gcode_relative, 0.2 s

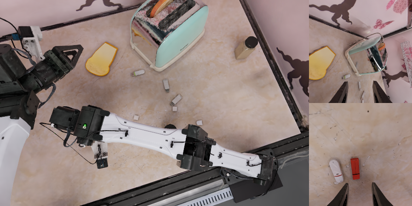R 272 163 62, 5 17 -98, 10 98 17, 37. L 483 134 231, 56 -72 -40, -20 -59 78, 37. Camera 164 7 750, 21 -8 -97, -30 -95 1

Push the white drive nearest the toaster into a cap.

T1 G91 G1 X36.5 Y-30.9 Z5.4 A1.0 B1.2 C-15.6 S40.7
T2 G91 G1 X0.0 Y0.0 Z0.0 A0.0 B0.0 C0.0 S38.5
